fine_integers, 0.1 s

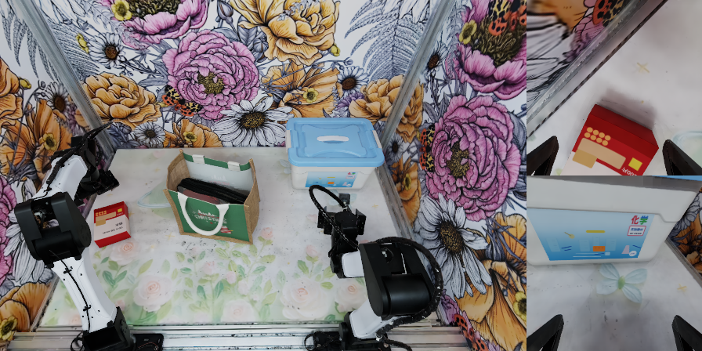R 378 -328 82, 91 -22 -34, -20 -97 11, 94. L 436 491 104, 18 30 -94, 70 -71 -9, 90. Camera -139 -67 879, 65 -1 -76, -1 -100 0
37817,-32840,8175,24133,-1489,16747,9440,43601,49062,10413,-26857,-10804,-4163,9045

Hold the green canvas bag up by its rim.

37820,-32841,8182,24131,-1490,16751,9440,43818,50231,6104,-26723,-11440,-4082,8984
